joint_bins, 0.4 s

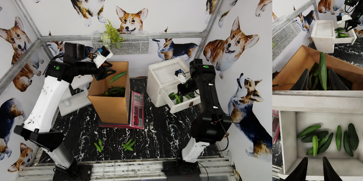R joints -11 99 108 -84 -10 -31, 359 -340 255, 29 11 -95, 37 -93 1, 32. L joints -20 101 127 -58 32 31, 384 61 440, 49 -75 -44, -87 -45 -21, 42. Camera -122 -47 854, 65 -2 -76, -4 -100 -1

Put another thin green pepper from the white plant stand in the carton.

129 120 82 165 129 131 90 160 118 126 104 118 110 117
